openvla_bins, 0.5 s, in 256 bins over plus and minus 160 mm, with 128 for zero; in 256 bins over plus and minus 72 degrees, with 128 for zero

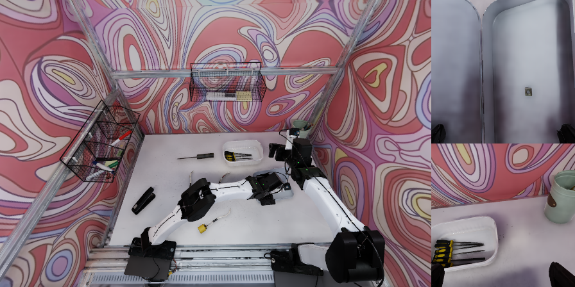R 306 14 819, -1 -39 92, 100 8 5, 95. L 270 232 912, 45 16 88, 14 96 -24, 94. Camera 897, -3 -66 -75

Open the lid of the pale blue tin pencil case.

128 128 128 128 128 128 97 127 129 129 128 127 128 149
